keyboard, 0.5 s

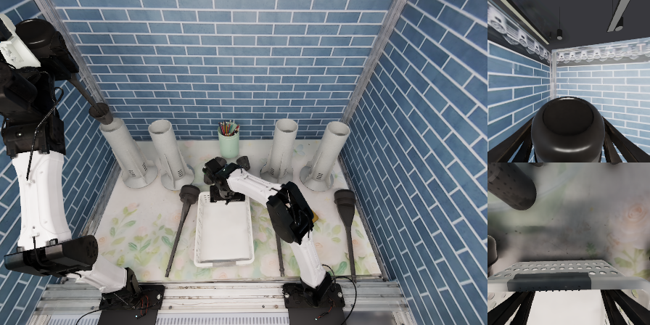R -57 812 479, -1 96 27, 100 0 5, 87. L -468 215 537, -22 -42 88, 97 0 24, 86. Camera 881, 1 77 64, 100 -1 0

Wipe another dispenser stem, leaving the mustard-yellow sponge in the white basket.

R> f1 L> a7 f25 w24 k2 x40
